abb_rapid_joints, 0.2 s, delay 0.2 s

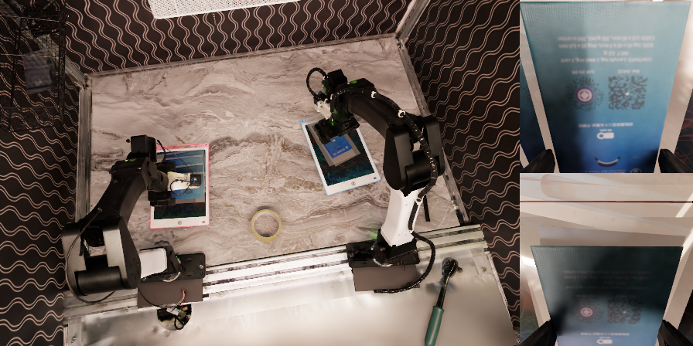R joints 15 120 86 -57 0 -10, 375 -210 22, -1 -1 -100, 41 -91 0, 76. L joints 3 83 41 -42 6 94, 237 303 27, 10 -8 -99, -99 1 -10, 80. Camera -25 36 918, 31 -1 -95, -7 -100 -2
T_ROB_R: MoveAbsJ [14.8,119.6,86.4,-57.0,0.1,-10.1], vmax, fine, tool0;
T_ROB_R: g_MoveTo 75.8;
T_ROB_L: MoveAbsJ [3.4,82.8,41.3,-42.2,5.8,94.0], vmax, fine, tool0;
T_ROB_L: g_MoveTo 80.4;

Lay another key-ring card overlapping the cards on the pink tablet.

T_ROB_R: MoveAbsJ [17.9,118.3,92.3,-64.3,-0.3,-0.5], vmax, fine, tool0;
T_ROB_R: g_MoveTo 72.5;
T_ROB_L: MoveAbsJ [3.4,80.4,45.4,-48.8,5.9,93.5], vmax, fine, tool0;
T_ROB_L: g_MoveTo 92.2;
